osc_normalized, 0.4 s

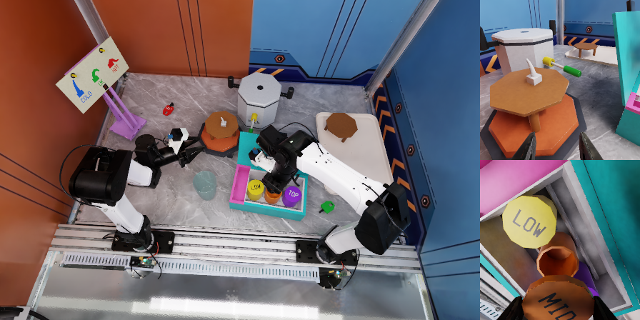R 190 -124 134, 3 4 -100, 81 -58 0, 57. L 326 149 125, 52 -85 -10, -85 -52 -1, 39. Camera -141 -9 913, 46 1 -89, 6 -100 2

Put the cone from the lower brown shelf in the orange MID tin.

[-0.006, -0.002, -0.011, -0.001, 0.001, 0.000, -0.17, 0.000, 0.000, 0.000, 0.000, 0.000, 0.000, 0.13]
